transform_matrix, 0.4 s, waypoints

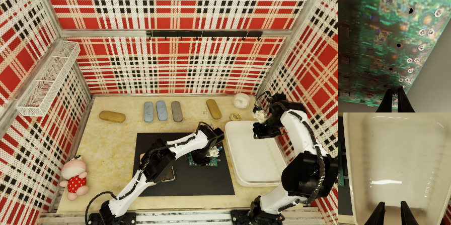R 314 -361 174, 16 2 -99, 9 -100 0, 20. L 259 -85 23, -3 4 -100, -97 -22 2, 9. Camera -128 80 895, 64 -3 -77, -2 -100 1
right matrix: 0.983 0.092 0.158 0.314 0.090 -0.996 0.016 -0.361 0.158 -0.002 -0.987 0.174; gripper: 0.020
left matrix: 0.223 -0.975 -0.026 0.259 -0.974 -0.224 0.038 -0.085 -0.043 0.017 -0.999 0.023; gripper: 0.009

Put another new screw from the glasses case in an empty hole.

right matrix: 0.983 0.093 0.159 0.314 0.091 -0.996 0.018 -0.361 0.160 -0.004 -0.987 0.174
left matrix: 0.170 -0.985 0.006 0.252 -0.984 -0.169 0.058 -0.055 -0.057 -0.016 -0.998 0.067
